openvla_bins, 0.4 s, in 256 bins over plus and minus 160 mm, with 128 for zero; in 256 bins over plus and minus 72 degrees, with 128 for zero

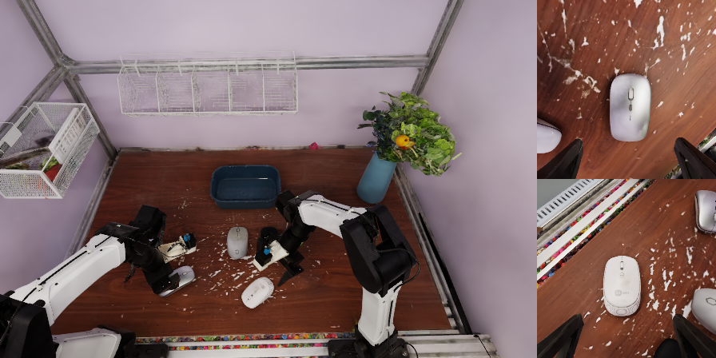R 3 253 833, -51 80 30, -66 -59 46, 88. L -281 258 829, 14 56 82, 56 64 -53, 88. Camera 886, 0 -63 -77

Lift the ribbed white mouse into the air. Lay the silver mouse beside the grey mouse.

128 128 129 128 128 128 255 128 128 128 128 128 128 255
